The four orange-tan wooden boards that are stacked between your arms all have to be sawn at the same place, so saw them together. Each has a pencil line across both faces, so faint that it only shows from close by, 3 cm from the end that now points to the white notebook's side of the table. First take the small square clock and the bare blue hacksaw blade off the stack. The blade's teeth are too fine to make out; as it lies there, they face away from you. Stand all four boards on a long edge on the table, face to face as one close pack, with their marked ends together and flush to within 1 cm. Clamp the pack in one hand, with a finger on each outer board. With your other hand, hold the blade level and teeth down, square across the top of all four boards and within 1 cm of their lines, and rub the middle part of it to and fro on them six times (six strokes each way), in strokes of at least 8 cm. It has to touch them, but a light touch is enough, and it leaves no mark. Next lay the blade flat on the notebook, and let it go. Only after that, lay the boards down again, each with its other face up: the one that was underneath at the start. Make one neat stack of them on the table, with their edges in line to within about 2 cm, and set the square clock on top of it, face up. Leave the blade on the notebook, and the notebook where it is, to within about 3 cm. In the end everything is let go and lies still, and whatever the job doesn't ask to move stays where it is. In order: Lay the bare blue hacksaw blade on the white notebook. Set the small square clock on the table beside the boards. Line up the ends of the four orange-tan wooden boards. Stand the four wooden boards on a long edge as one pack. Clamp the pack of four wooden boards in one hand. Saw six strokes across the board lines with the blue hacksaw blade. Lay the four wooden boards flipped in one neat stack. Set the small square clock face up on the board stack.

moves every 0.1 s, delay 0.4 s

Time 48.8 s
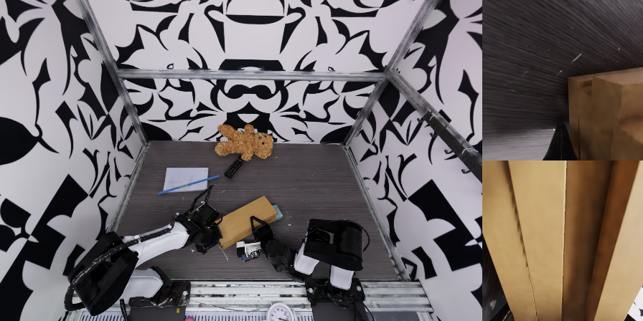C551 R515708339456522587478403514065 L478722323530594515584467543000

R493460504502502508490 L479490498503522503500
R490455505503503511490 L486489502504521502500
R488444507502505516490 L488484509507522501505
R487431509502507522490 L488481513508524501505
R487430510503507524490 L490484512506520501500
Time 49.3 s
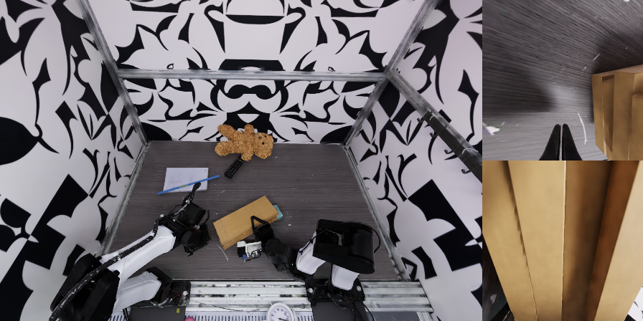C551 R516707339457526587476404516065 L467718321529595514588467535005

R490432508498510524490 L489484513506522501505
R492438505493513522490 L486484513506524502505
R495439502488514520490 L483481518508524502508
R497440501486516520490 L484480522510526502505
R499443501485516519490 L490483528510526502506
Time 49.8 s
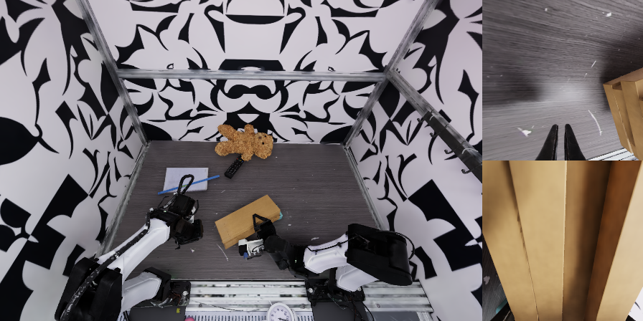C551 R518702338460532586473406523065 L461713325530595513594469514010

R499447500485515518490 L495486534510526503500
R498450499485514517490 L503490540509525503505
R495451499484512517490 L507492543509525503500
R493452502490510517490 L507494533508519501500
R490454502490509517490 L508495534508519502500
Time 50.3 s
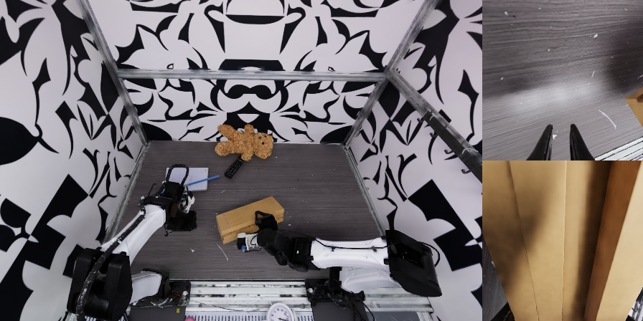C551 R520695336470550582480413545065 L454708334529595513595472489020

R490457504489510516490 L510495537508521502500
R489458507493509516490 L508495533507517501500
R486461507491509516490 L509496535507518502506
R486467506489509514490 L511496535507520502506
R485469507492508513490 L510495530506517502500
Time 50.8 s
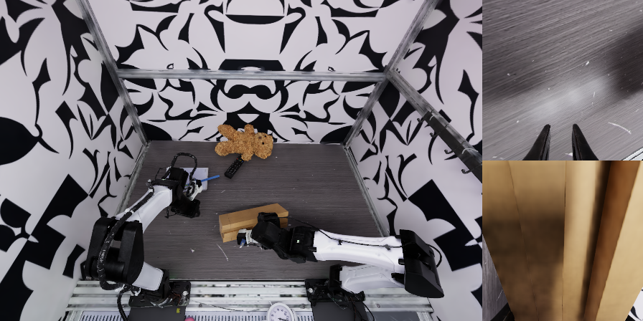C551 R522692331478568570485427567065 L456708348529595512591477465024

R485470506490508513490 L510496532506519502500
R486472505488508512490 L510497532506521503500
R485471507491507512490 L509497528505517503500
R486473506490507511490 L510498529505519503506
R487476503487507511490 L509498530505520504506
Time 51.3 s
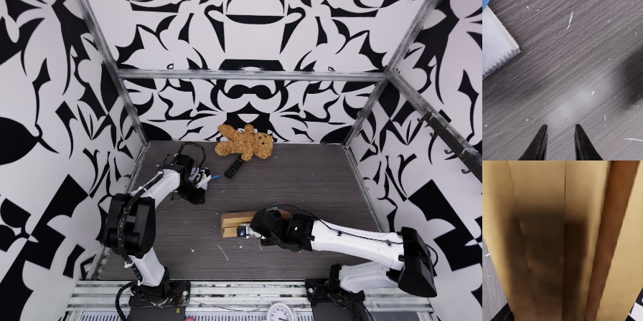C551 R523691330483580557493441581065 L459708362529595512583481447029

R487475504490505510490 L507497526504517503500
R488477502488506510490 L508499528504518504500
R489479500485506509490 L508499528503520504500
R488478501489505509490 L508499524503517504500
R488480500487505509490 L508500526504518504505
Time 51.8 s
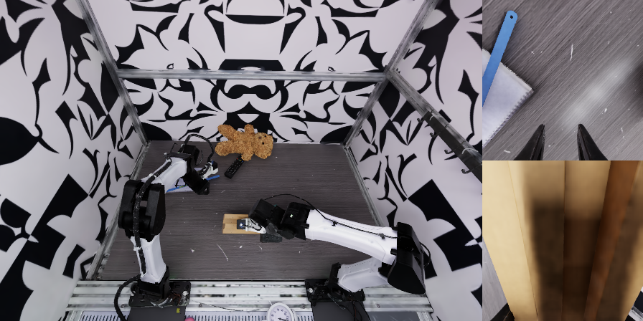C551 R524692329488591541501459591065 L462708376529595512570487430034

R490482497484505508490 L508500526503520504505
R489482499487504508490 L508498524503517503500
R488486499485505508490 L508499525503516503500
R488489498482505508490 L508500523502516503500
R487494499480506508490 L510498528504513503500
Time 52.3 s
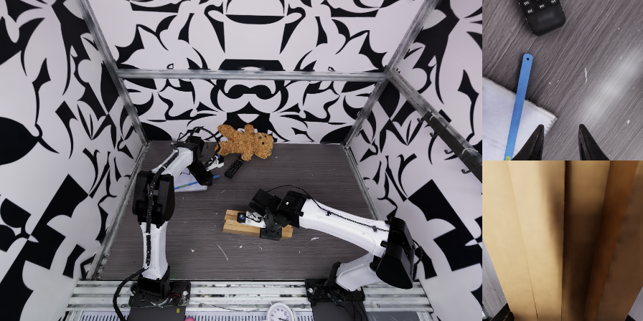C551 R525692327490597524509477597065 L465709388528595511556492418037

R486499501481506508490 L509499524505510502500
R487502501486505508490 L505499508502506502500
R487504501490503507490 L503498501500504501500
R492506498493501505490 L502498498500503501500
R496509495494500503490 L503499499
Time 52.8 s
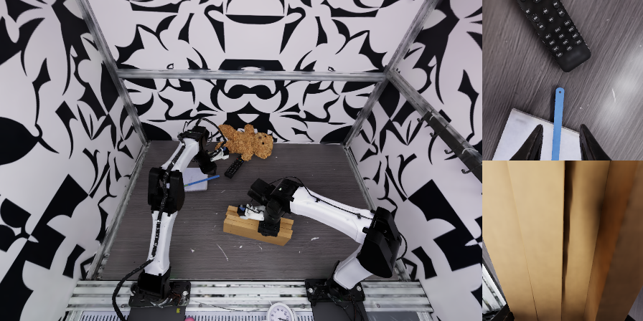C551 R525696329493600504519497598065 L469708403529595513542500409038

R501511492493500500490 L503500499
R501506491493499500490 L503500499
R501504491494499501490 L503500499
R502505489493499500490 L502500500
R502505490493499500490
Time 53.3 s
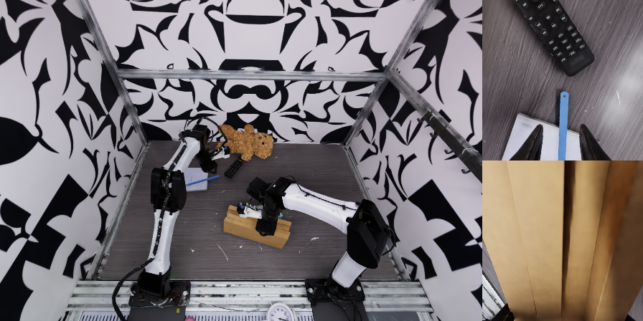C551 R525703330494600497524504597065 L469708404528595513540501408038

R502505490493499500490
R500505493496499502514
R498505496498499504514
R497504499500499505512
R498500498499499504500
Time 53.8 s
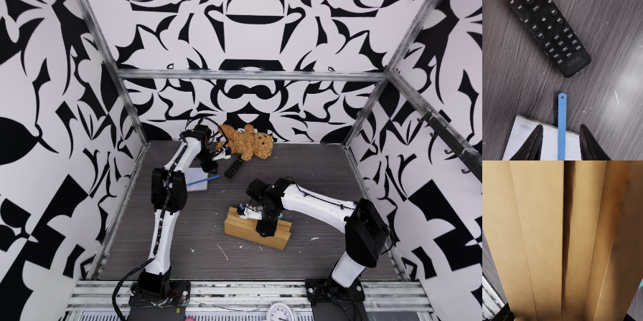C551 R526704330495600496525505597065 L470708403528595513538501407038

R503498496501499504500
R507499495503500505500
R511499493505500505500
R510499494503500503500
R506498496
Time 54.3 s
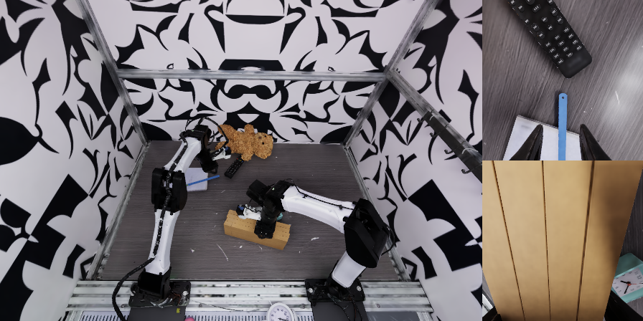C551 R524706331491600499524503597078 L470708404528595513538501407038

R503499496
R504500495
R504500495
R504500494
R504500495
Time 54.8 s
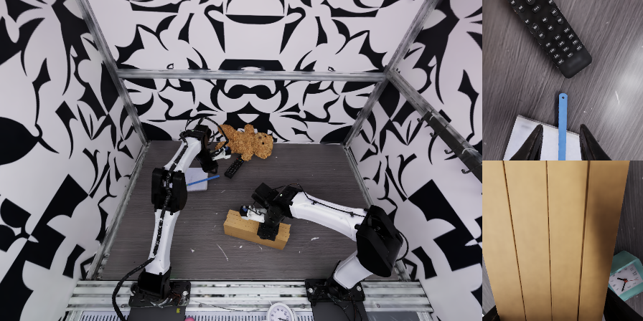C551 R525706331486599507525497597078 L470708404528595513538501407038

R504500495
R504500495
R504500495
R503500495
R501500496
R500500498
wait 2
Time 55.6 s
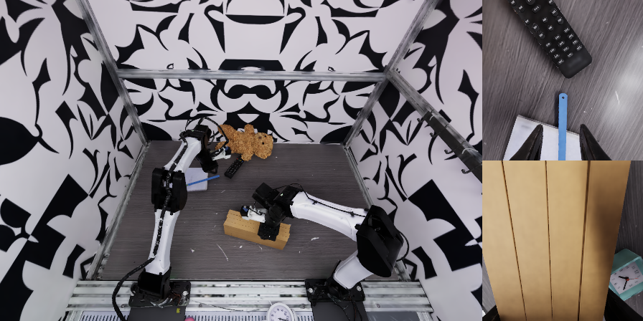C551 R526706330486599505525498597078 L470708404528595513538501407038

hold
hold
R499500500501499500481 L502505504502500500500
R500500500501499500481 L504510509504500499500
R500500500501500500480 L506525509504500499500
R500500501501500500486 L509539507
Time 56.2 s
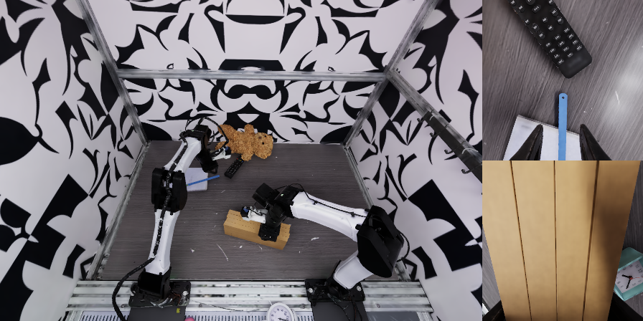C551 R527706330486599504525499597078 L470708404528595513538501407038

R500500501501500500486 L508533504
R500500501501500500486 L509529503501501500500
L507526501
L504522497499500500500
L502520494
